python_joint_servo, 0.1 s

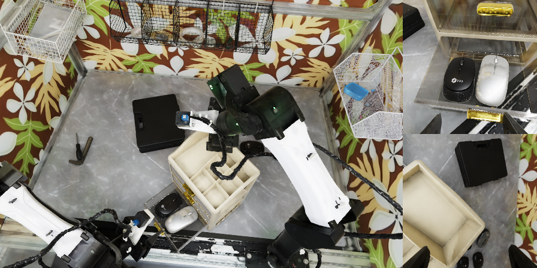R joints 45 96 127 -89 1 -53, 254 -57 350, 37 36 -85, 91 2 41, 80. L joints -118 57 24 -43 -57 -73, 48 99 96, 66 -51 -55, -62 -79 0, 65. Camera -91 -46 887, 52 2 -86, 9 -100 3
right.servo_j([0.777, 1.675, 2.220, -1.562, 0.016, -0.920])
right.gripper.move(0.080)
left.servo_j([-2.061, 0.988, 0.426, -0.754, -0.988, -1.266])
left.gripper.move(0.065)

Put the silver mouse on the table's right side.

left.servo_j([-1.924, 0.965, 0.512, -0.848, -0.921, -1.165])
left.gripper.move(0.066)
